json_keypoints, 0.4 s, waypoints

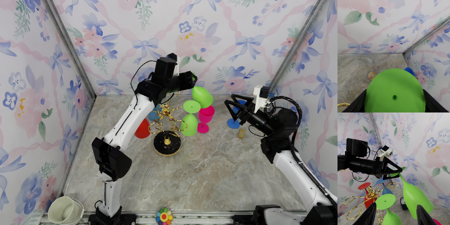R 359 -170 389, 66 73 15, 74 -61 -28, 59. L 490 -12 374, 67 -61 -42, -35 -76 55, 74. Camera -110 62 902, 62 1 -78, 1 -100 -1
{"right": {"points": [279.8, -257.8, 371.6, 330.2, -145.5, 400.0, 388.8, -194.1, 378.3]}, "left": {"points": [409.2, 61.4, 424.0, 473.6, -47.7, 400.0, 506.4, 23.7, 348.2]}}

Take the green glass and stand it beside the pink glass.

{"right": {"points": [258.9, -262.7, 409.2, 276.3, -149.7, 463.3, 346.8, -186.9, 459.5]}, "left": {"points": [384.5, 106.3, 449.2, 441.9, -6.8, 458.1, 457.5, 26.2, 382.6]}}
